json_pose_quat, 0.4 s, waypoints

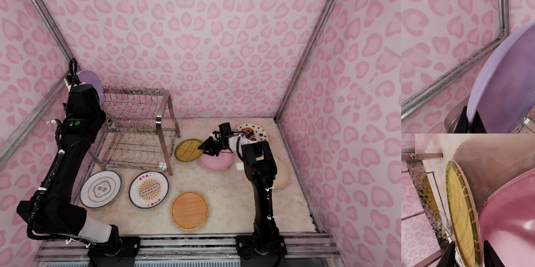R 459 -63 54, 15 81 -57, -21 -54 -82, 31. L 414 430 445, 60 79 -15, 73 -62 -29, 6. Camera -122 -60 890, 64 0 -77, -1 -100 -1
{"right": {"position": [0.459, -0.063, 0.054], "rotation": [0.462, -0.877, 0.129, -0.020], "gripper": 0.031}, "left": {"position": [0.414, 0.430, 0.445], "rotation": [0.372, -0.723, -0.231, -0.535], "gripper": 0.006}}

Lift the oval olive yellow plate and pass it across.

{"right": {"position": [0.458, -0.064, 0.051], "rotation": [0.461, -0.878, 0.131, -0.017], "gripper": 0.000}, "left": {"position": [0.411, 0.433, 0.433], "rotation": [0.374, -0.732, -0.233, -0.519], "gripper": 0.000}}
